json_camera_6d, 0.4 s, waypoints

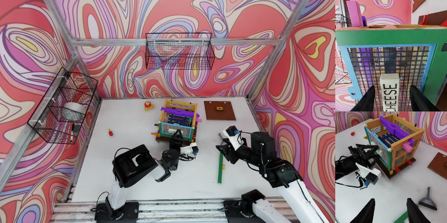R 242 146 719, -54 -16 83, 76 -51 39, 46. L 58 125 883, 21 -75 63, 0 64 77, 48. Camera 905, -1 -63 -77
{"right": {"position": [0.242, 0.146, 0.719], "rotation": [-0.357, -0.845, -0.398, 0.765, -0.509, 0.395], "gripper": 0.046}, "left": {"position": [0.058, 0.125, 0.883], "rotation": [0.977, 0.164, -0.135, -0.002, 0.642, 0.767], "gripper": 0.048}}

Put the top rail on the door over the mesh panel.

{"right": {"position": [0.275, 0.188, 0.756], "rotation": [-0.623, -0.740, -0.252, 0.647, -0.669, 0.366], "gripper": 0.046}, "left": {"position": [0.029, 0.163, 0.835], "rotation": [0.962, 0.125, -0.242, 0.088, 0.699, 0.710], "gripper": 0.049}}
